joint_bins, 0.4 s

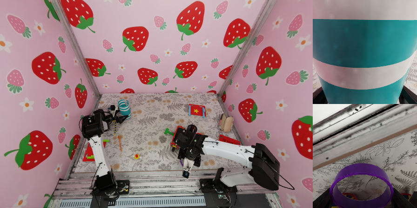R joints 54 78 47 -58 1 -104, 125 -140 55, 1 0 -100, 40 92 1, 81. L joints 18 143 74 62 79 7, 506 298 53, 50 -87 -2, -87 -50 0, 93. Camera -132 66 863, 67 -2 -74, -2 -100 1

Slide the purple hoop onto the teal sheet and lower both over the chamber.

128 128 128 128 128 128 194 128 128 128 126 127 130 233
